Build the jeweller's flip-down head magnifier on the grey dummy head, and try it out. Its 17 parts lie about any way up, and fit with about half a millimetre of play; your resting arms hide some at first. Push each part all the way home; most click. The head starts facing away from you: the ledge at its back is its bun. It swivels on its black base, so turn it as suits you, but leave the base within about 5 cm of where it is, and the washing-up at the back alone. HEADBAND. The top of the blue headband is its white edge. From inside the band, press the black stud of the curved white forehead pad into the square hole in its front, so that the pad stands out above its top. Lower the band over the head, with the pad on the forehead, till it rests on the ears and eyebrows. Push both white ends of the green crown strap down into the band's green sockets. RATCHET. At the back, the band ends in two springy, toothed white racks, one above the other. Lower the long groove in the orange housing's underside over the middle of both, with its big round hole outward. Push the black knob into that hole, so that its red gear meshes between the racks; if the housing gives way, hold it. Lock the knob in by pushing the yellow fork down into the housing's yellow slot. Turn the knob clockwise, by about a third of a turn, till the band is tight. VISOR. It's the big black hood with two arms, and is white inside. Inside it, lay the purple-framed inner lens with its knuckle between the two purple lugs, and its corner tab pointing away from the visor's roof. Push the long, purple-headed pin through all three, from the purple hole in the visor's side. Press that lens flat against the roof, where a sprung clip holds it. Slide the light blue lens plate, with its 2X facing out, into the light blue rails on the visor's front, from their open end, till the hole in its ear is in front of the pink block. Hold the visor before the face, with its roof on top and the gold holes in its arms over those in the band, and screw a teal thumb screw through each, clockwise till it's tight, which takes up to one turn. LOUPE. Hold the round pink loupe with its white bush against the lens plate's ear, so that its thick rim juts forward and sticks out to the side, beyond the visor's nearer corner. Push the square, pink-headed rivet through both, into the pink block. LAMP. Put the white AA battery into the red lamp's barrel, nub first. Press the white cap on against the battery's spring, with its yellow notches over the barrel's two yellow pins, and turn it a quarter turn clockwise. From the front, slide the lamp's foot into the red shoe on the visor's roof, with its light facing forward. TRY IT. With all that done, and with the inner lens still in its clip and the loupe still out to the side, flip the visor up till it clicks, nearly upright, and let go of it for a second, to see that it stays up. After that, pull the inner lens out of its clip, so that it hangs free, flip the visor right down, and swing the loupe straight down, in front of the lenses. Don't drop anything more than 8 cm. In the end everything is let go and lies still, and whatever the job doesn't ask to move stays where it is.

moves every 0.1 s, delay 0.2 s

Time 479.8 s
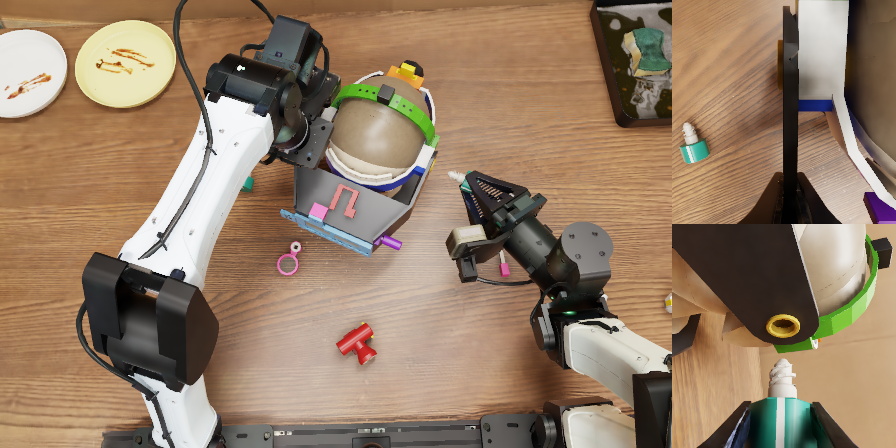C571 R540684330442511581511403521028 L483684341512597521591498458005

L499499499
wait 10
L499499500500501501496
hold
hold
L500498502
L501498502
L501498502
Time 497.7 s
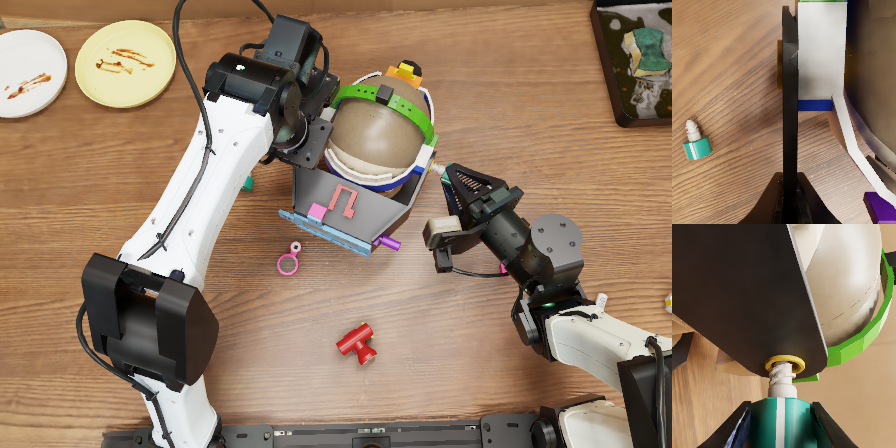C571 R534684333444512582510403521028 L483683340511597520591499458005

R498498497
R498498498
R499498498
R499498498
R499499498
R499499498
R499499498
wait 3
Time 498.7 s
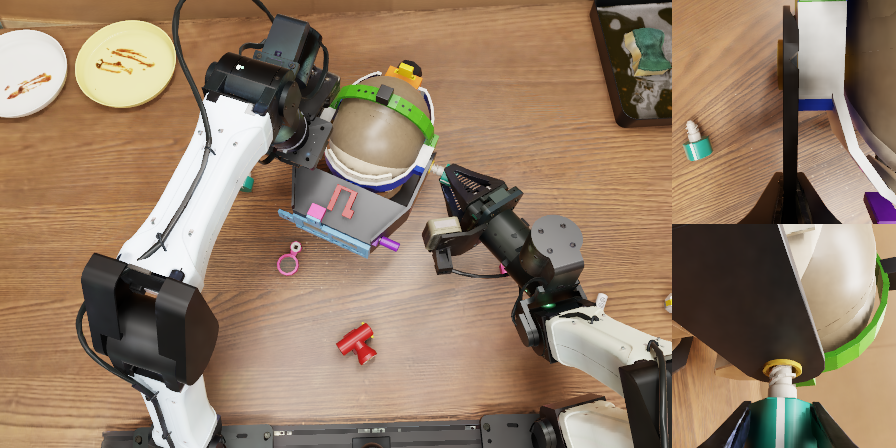C571 R533683333444512582510403521028 L483683340511597520590499457005

hold
R500502501500497500490
R500504503500494501490
R494504506499495501490
R487505508499496500490
R488505509488498505490
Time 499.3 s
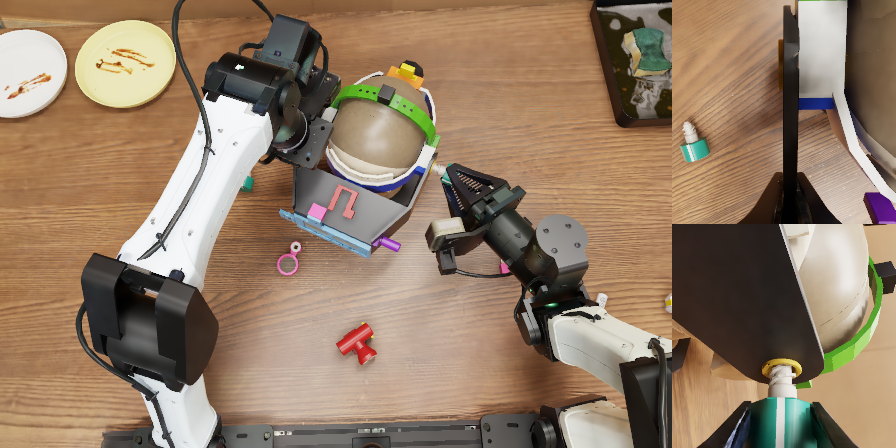C571 R534683332441510580511403520028 L483683340512597520590498457005

R490504508478499510490
R494501506472500514490
R496500505470500516490
R496500505469500518490
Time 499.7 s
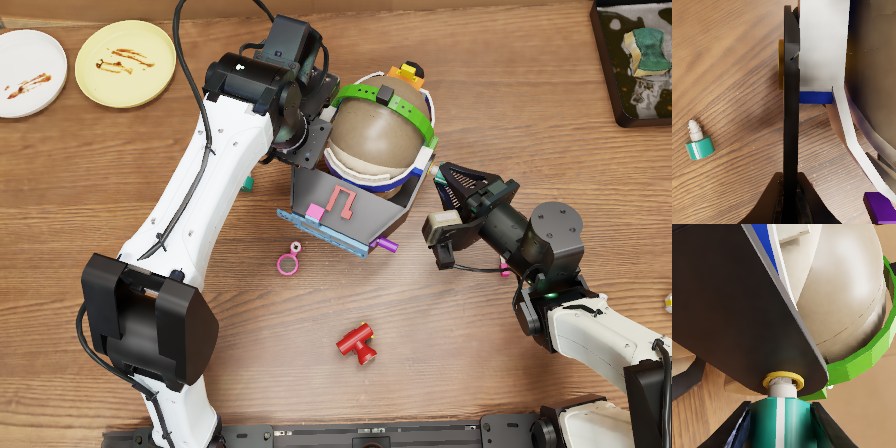C571 R531684333439516577514406531028 L483683340510597521590500457005

R496500505468500519490
R497500504467500519490
R497500503467500518490
R497500503467500518490
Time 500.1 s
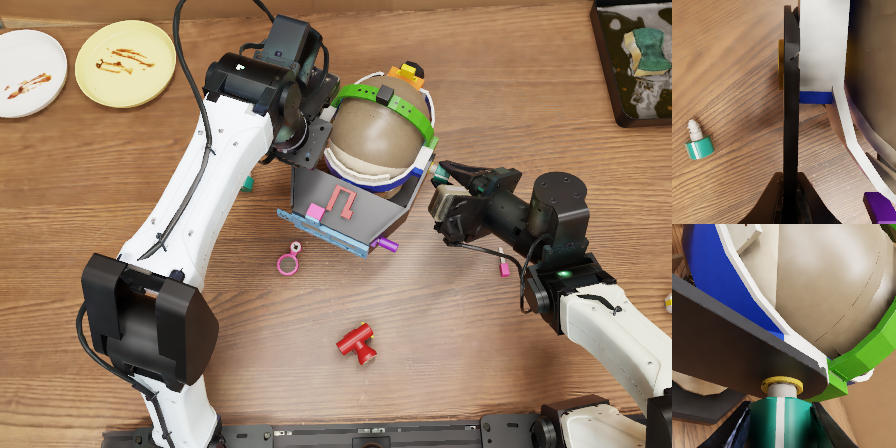C571 R531685334435533568530428563028 L483683340510597520590500457005

R497500504467500518490
R496500504467500519490
R496500504467500519490
R496501504467499519490
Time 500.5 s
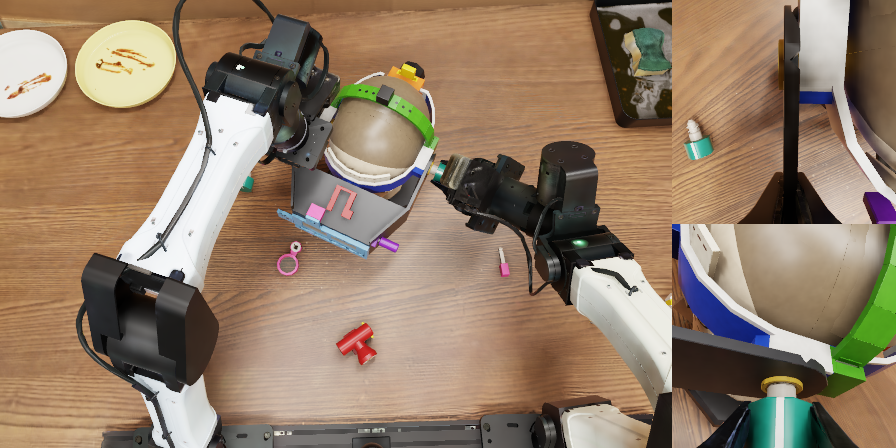C571 R531685333429543556541461582028 L483683340510597520590499457005

R495501503467499519490
R495500503467499519490
R496501502466499518490
R497501502466499518490
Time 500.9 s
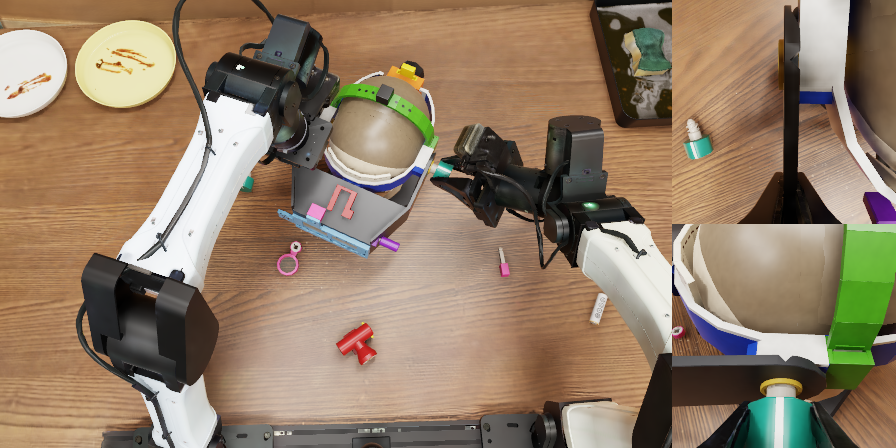C571 R531685333421547541546499589028 L483683340510597520591499458005

R497501502466499519490
R497501502466499519490
R497501502466499519490
R497501502467499519490
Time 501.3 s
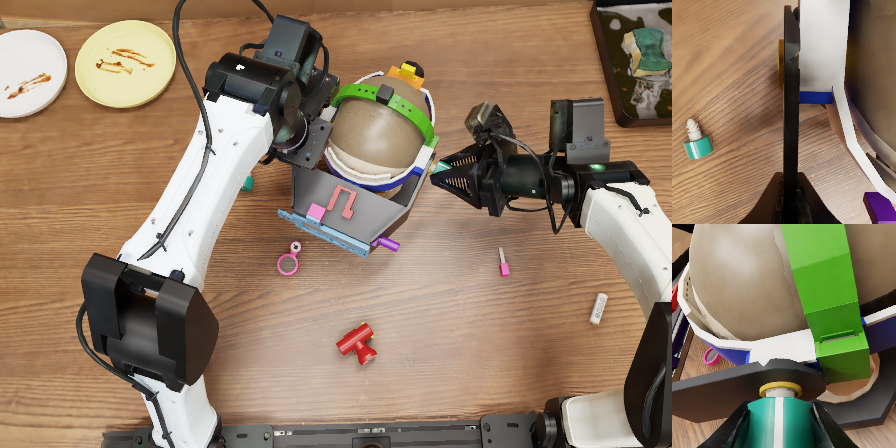C571 R530685333414544525543538582028 L483683340510597520591499458005

R497501502467499519490
R498501501467499519490
R498501502467499519490
R498501502467500520490
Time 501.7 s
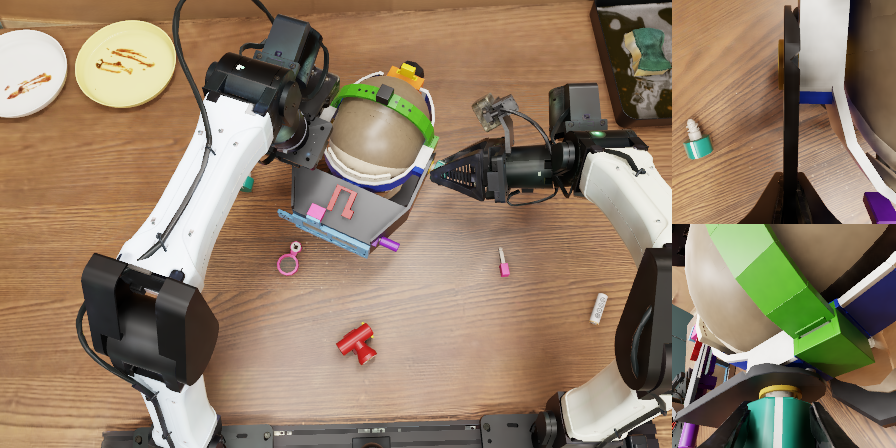C571 R530685333408536513535568564028 L483683340510597520591499458005

R498501503468500520490
R498501503480500514490
R498502505494500509490
R499502504501500504490
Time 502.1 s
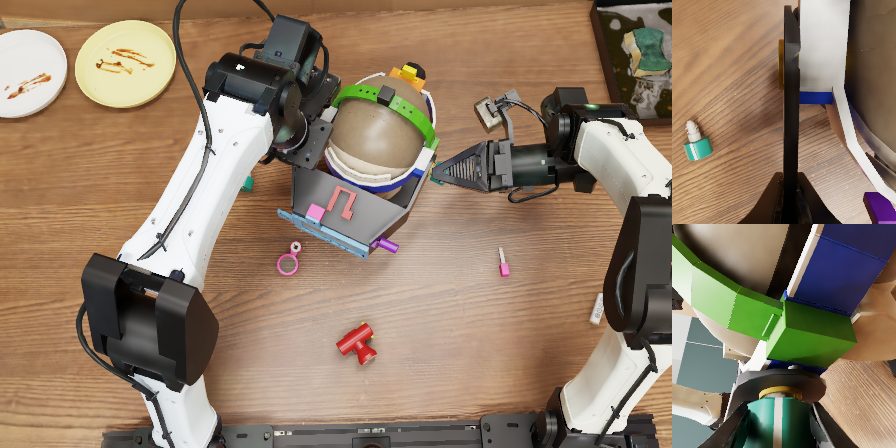C571 R529685332402520501519594527028 L483683340511597520590499456005

R499502504500500503490
R499503503
R498503503499499503490
R498503503
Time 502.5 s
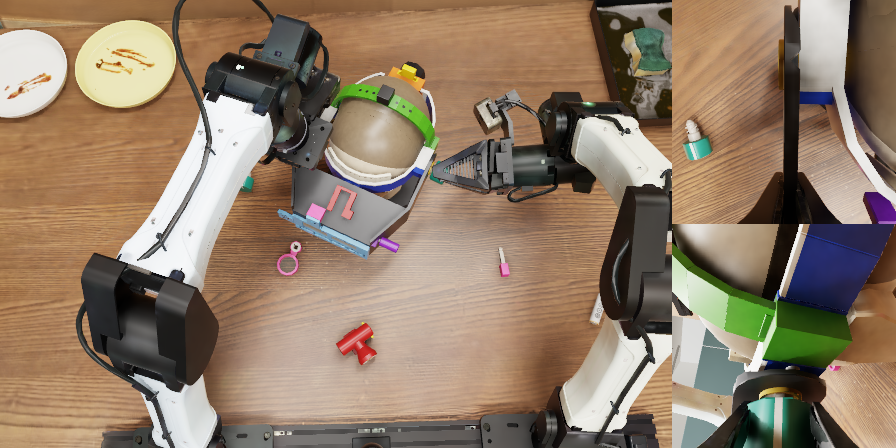C571 R529685332401516501516595525028 L483683340511597520590499457005

R499503502
R499503501
R499503501
R499502501500500499540
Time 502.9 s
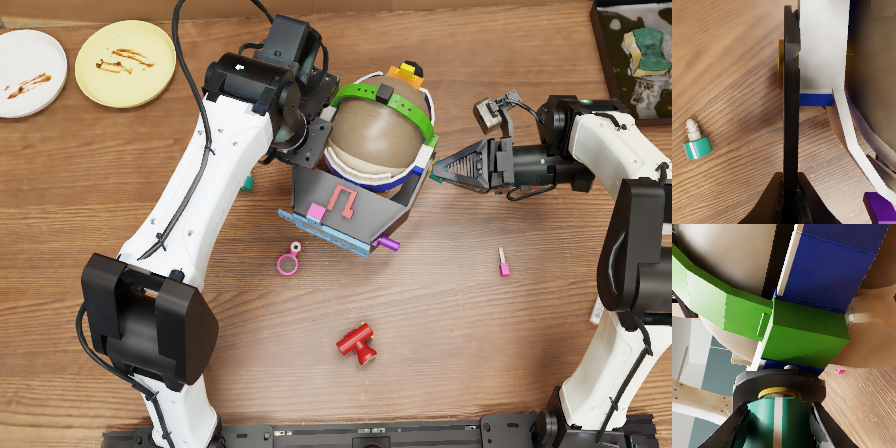C571 R529685333401513501513596525028 L483683340511597520591499458005

R499502501499500499540
R499503499497500498529
R502507497497499496500
R504507498497500495500
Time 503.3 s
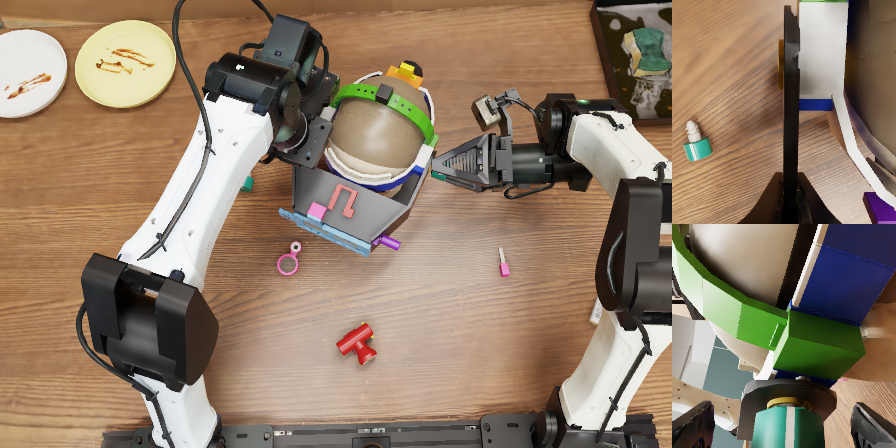C571 R528684333401510501510596526066 L483683341511597521591499458005

R504508499500500495500
R504508500500500496500
R503505498519502497500
R503503499540504499500
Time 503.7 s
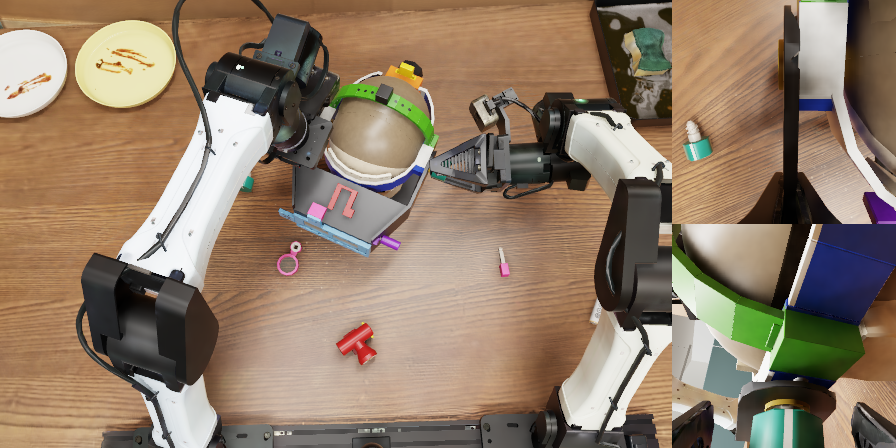C571 R528684333401512500512596525066 L483683341511597521591499458005

R503496492546506499500
R503496488540508498500
R503501487535509497500
R503498489537509497500
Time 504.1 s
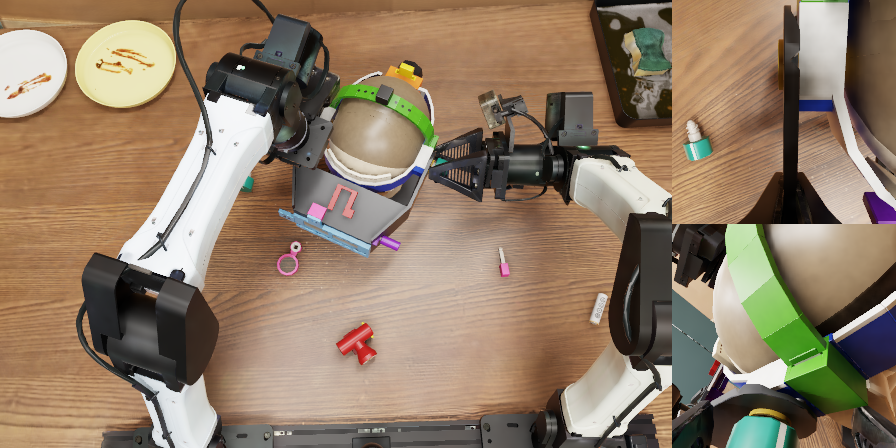C571 R528685336401510509514567573066 L483683341510597521591499458005

R504495491543509494500
R503493494549510491500
R503498496552512486500
R504504499553515483500
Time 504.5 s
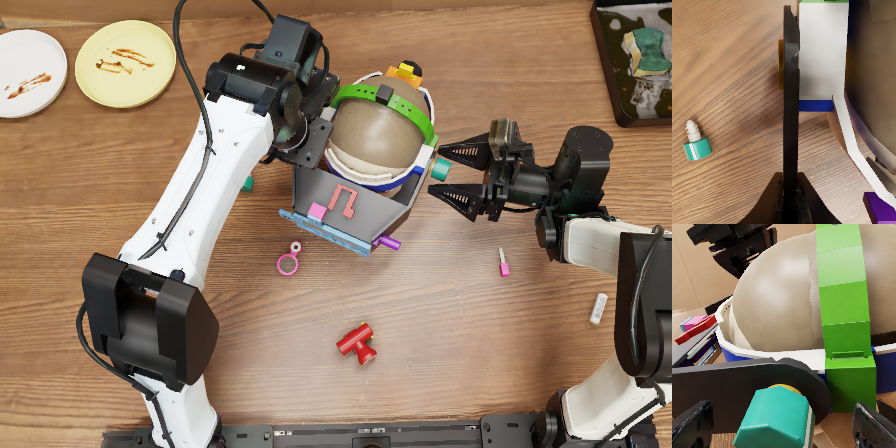C571 R529685334403505524524520595066 L483683341510597521591499458005

R503504501557514480500
R502502502559513477500
R502504502559510474500
R502505501560507472500
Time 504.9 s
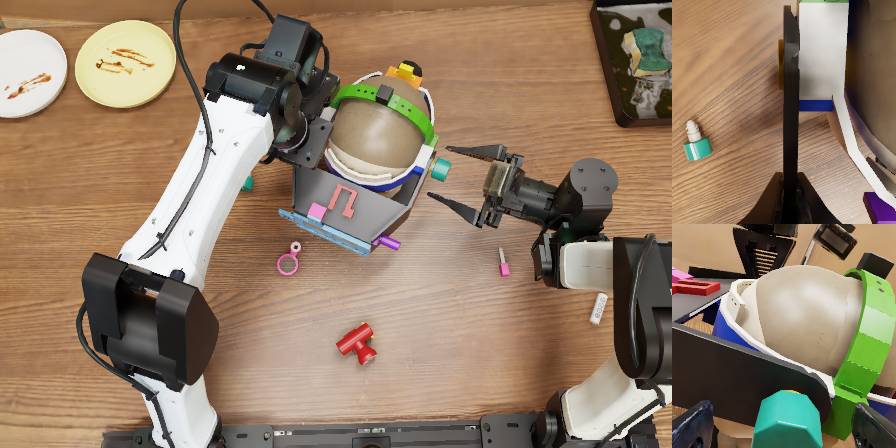C571 R530683333407500537533454583066 L483683341510597521591499458005

R501504500562504470500
R500503499563503469500
R500504498563503469500
R500504498563502469500
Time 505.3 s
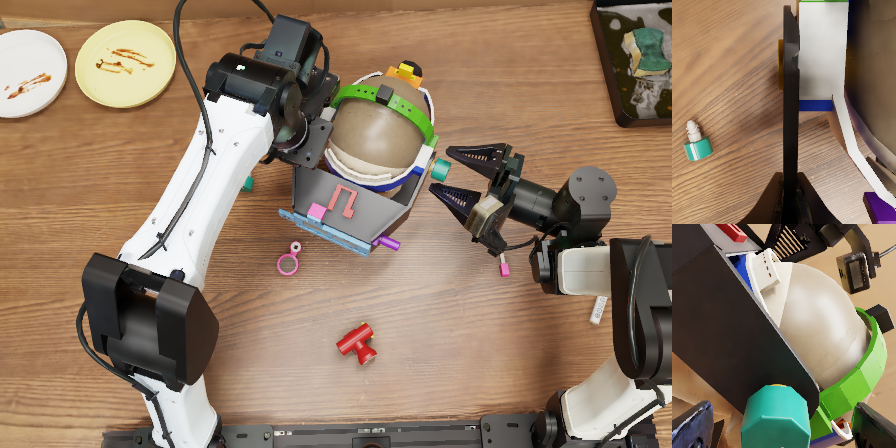C571 R531683333409500541518409538066 L483683341510597521591499458005

R499504498545502477500
R499505498527502486500
R499505498513502493500
R499505498505502496500
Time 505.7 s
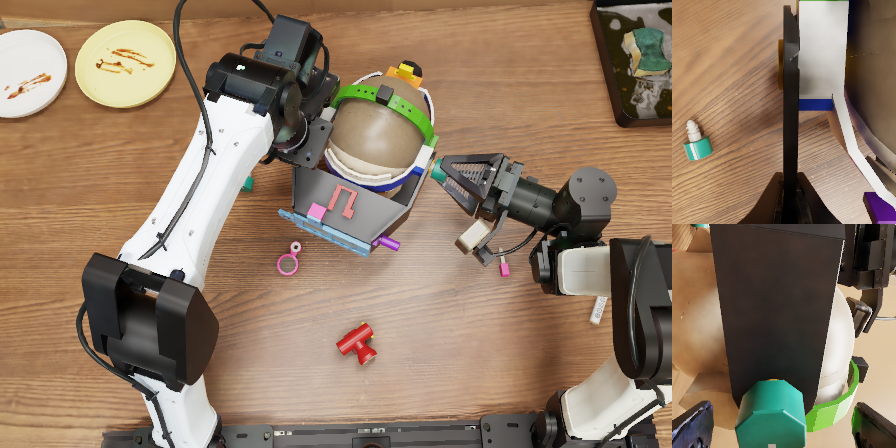C571 R531682333409500541494401487066 L483683341510597521591499458005

R499505497
R499505497
R500502498
hold
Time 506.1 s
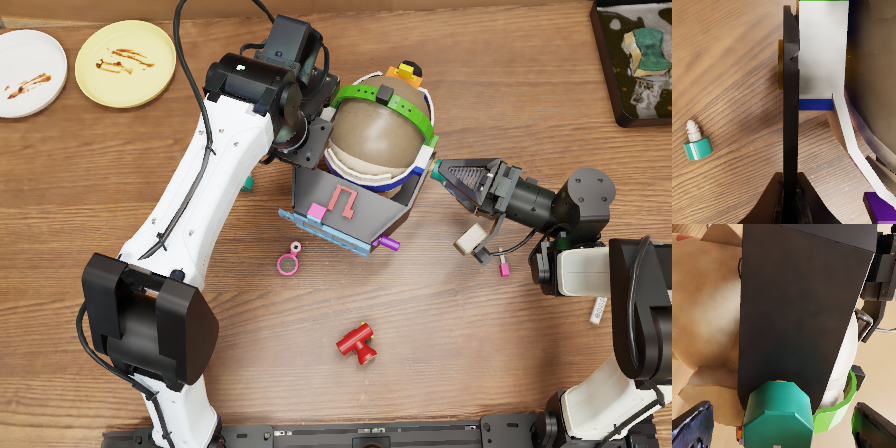C571 R530683333409501542488404476066 L483683341510597521591499458005

hold
hold
hold
hold
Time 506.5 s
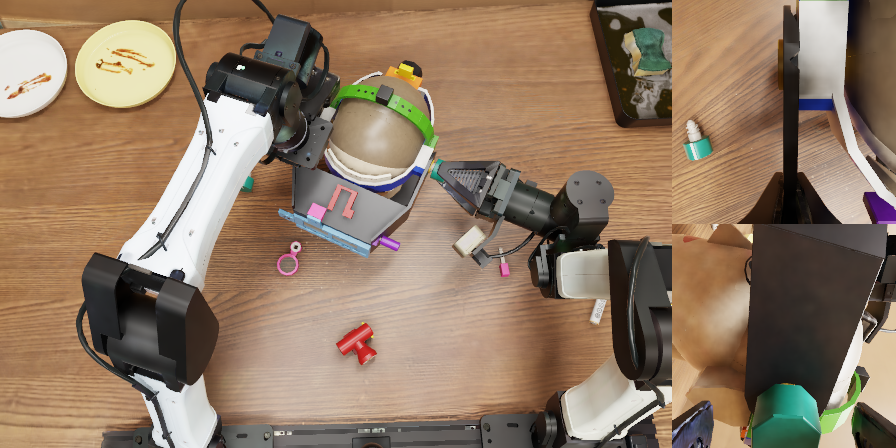C571 R530684333410501543488404476066 L483683341510597521591499458005

hold
hold
R499501501500499501500
R499501502
R499502502500499501494
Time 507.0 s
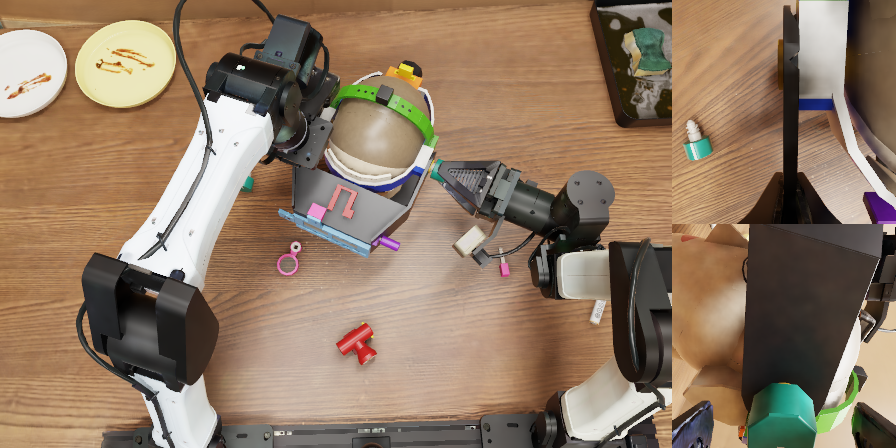C571 R530684333410501543488404476066 L483683341510597521591499458005

R499504502499499501494
R499505502498499501488
R499506502497499501488
R499506502497499501488
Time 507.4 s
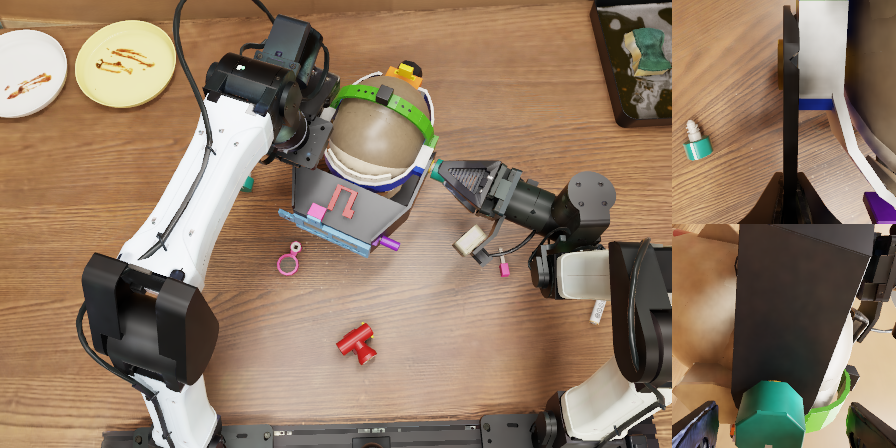C571 R530682333410500543488404474061 L483683341510597521591499458005

R499504502498499501488
R499501502500499501488
R500500502500499500488
R500499502500500500488
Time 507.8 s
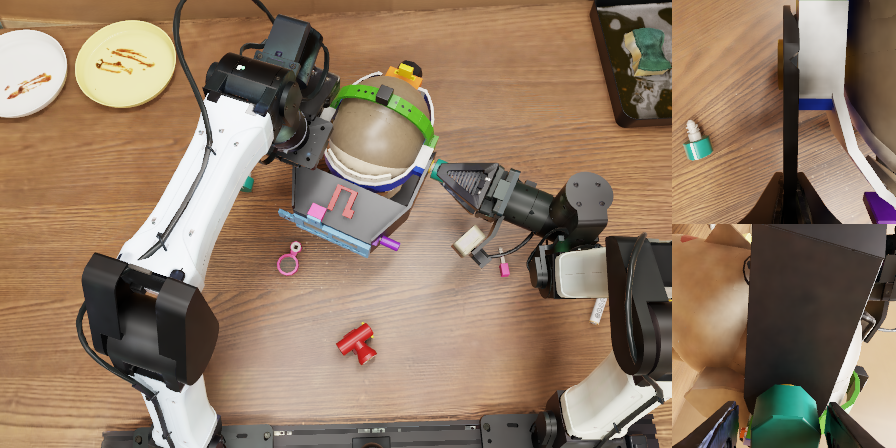C571 R530684333410500543489404476040 L483683341510597521591499458005

R500498502501500500488
R501500502500501500488
R501500502500501500488
R501500502500501500494
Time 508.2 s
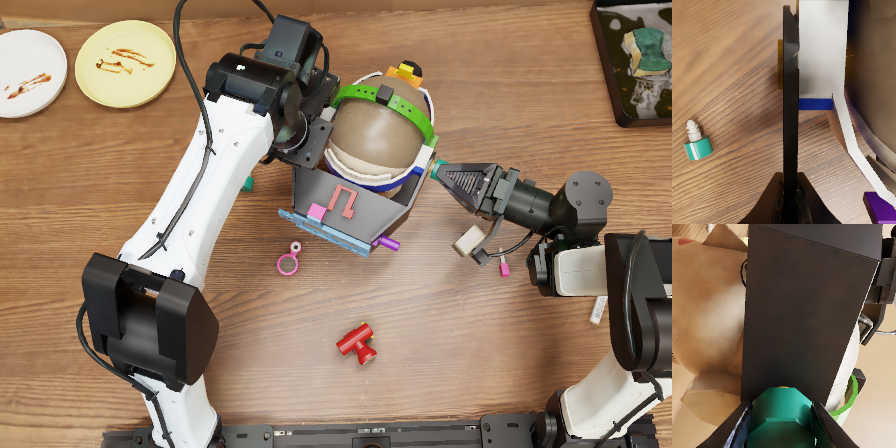C571 R530684333409500541489404476028 L483683341510597521591499458005

R501500502500501500494
R501500502500501500494
R501500502500501500504
hold
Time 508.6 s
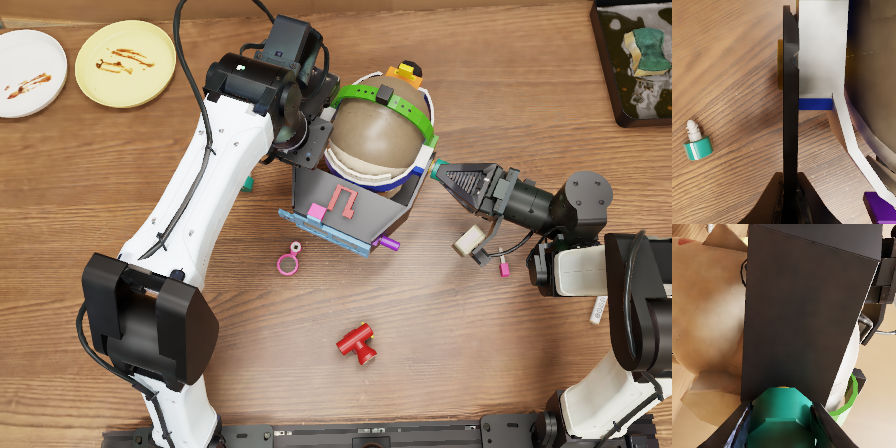C571 R530684333409500541489404476028 L483683341510597521591499458005

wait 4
R500500501483501508500
R500500502466501517500
R500500502452500524500
R500500502444500527500
R500501502441500529500
R500501502439500529500
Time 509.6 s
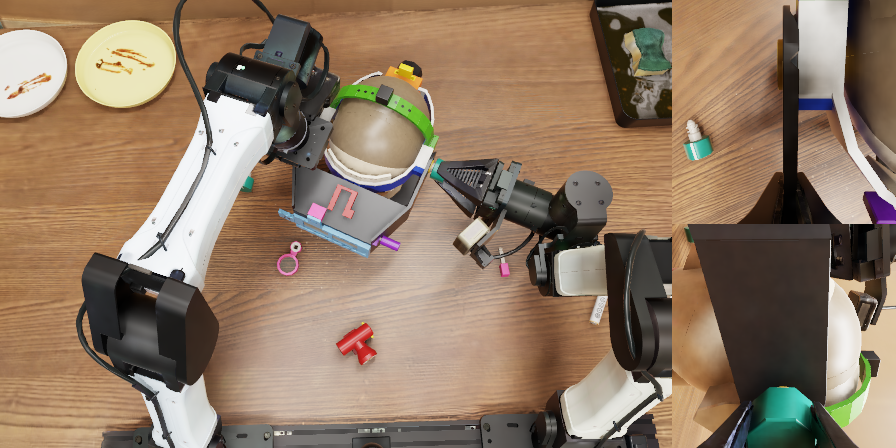C571 R530684333409499541504400506028 L483683341510597521591499458005

R500501502446501526500
R500501501453501523500
R500501501458501520500
R500502501461501519500
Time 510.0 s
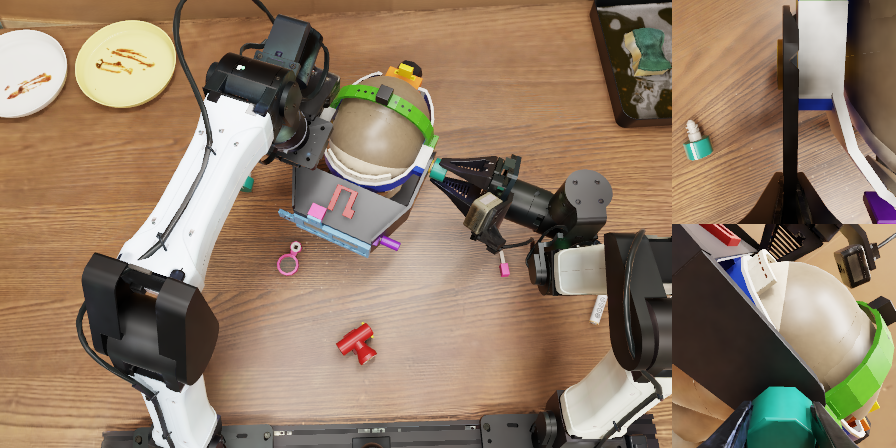C571 R530683334409499541527422556028 L483683341510597521591499458005

R500502501462501518500
R500502501462501518500
R500502500463501518500
R500502500463501517500
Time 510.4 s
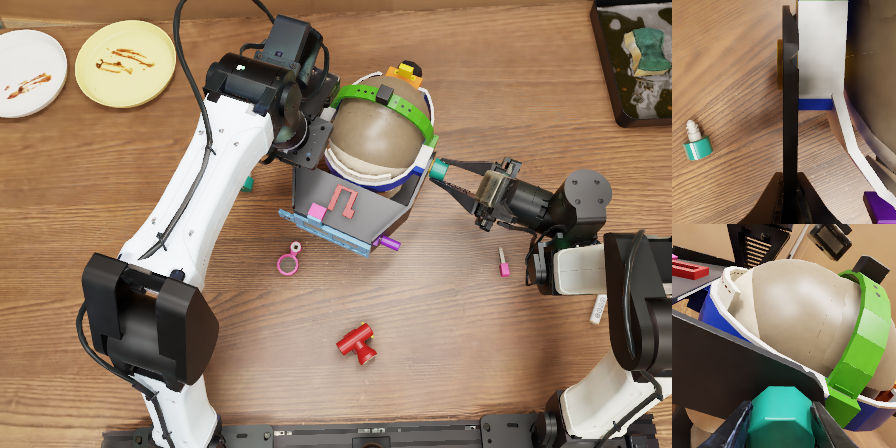C571 R530684334409498542537450578028 L483683341510597521591499458005

R500502500463500517500
R500502500464500517500
R500501500464500518500
R500502499463500518500
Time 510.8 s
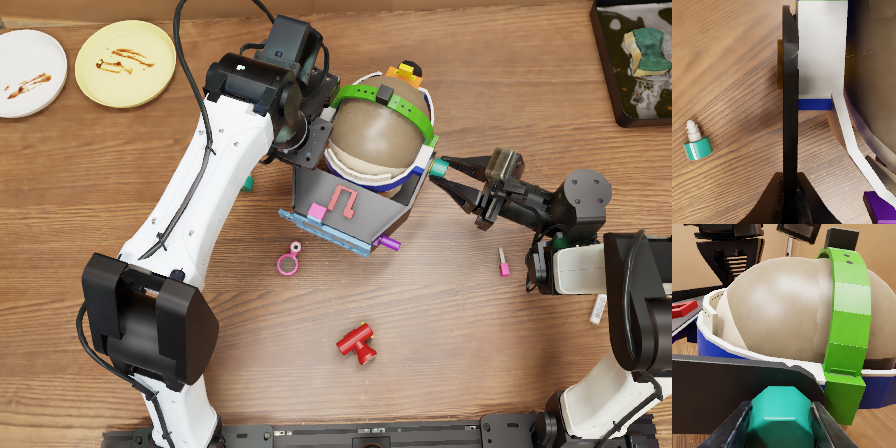C571 R530684334410498543543491590028 L483683341510597521591499458005

R500502499463500517500
R500502499464500517500
R499502499464500517500
R499502499464500517500
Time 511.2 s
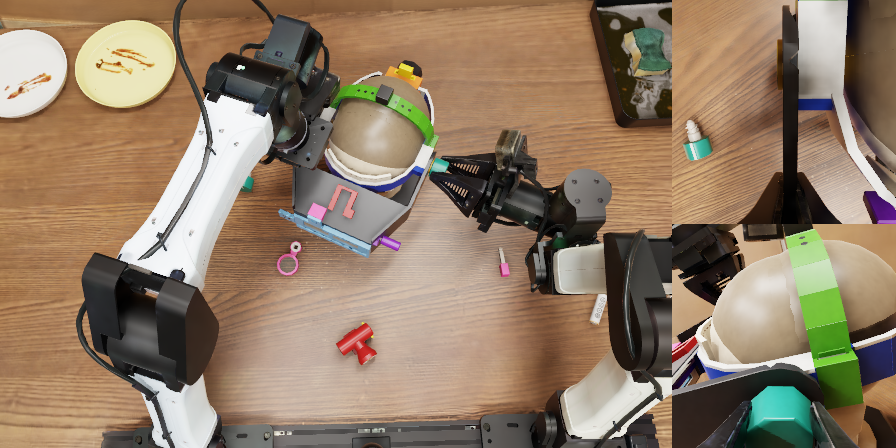C571 R530684335410499543541529586028 L483683341510597521591499458005

R499502499464500517500
R499502499463500518500
R499502499462500518500
R500500500500500500500
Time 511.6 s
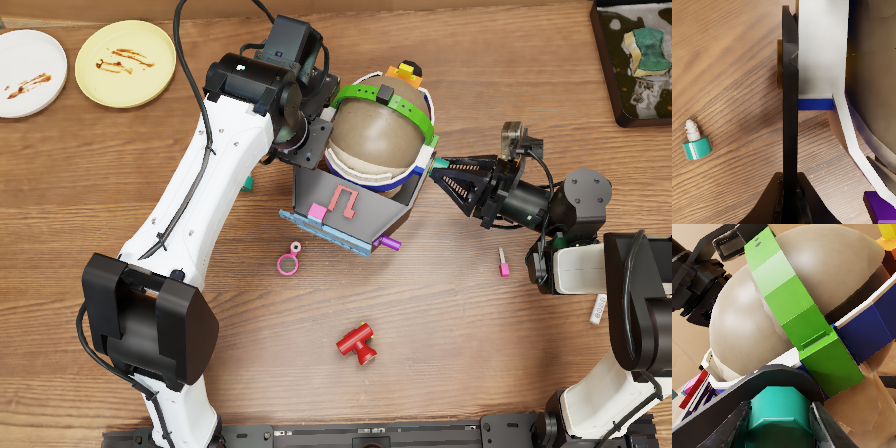C571 R530684335410499544534561572028 L483683340511597520591499458005

R500500500500500500500
hold
hold
hold
